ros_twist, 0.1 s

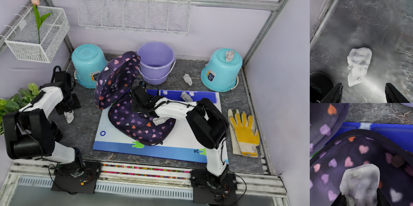R 332 68 67, 54 33 -78, 24 -94 -23, 38. L 266 408 81, 17 30 -94, 59 -80 -15, 58. Camera -154 -32 865, 53 2 -85, 7 -100 2

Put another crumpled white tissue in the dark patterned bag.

right_twist: {linear: {x: 0.008, y: 0.006, z: -0.028}, angular: {x: 0.00, y: -0.01, z: 0.04}}
right_gripper: {position: 0.034}
left_twist: {linear: {x: 0.005, y: 0.023, z: -0.004}, angular: {x: 0.00, y: 0.01, z: 0.12}}
left_gripper: {position: 0.058}
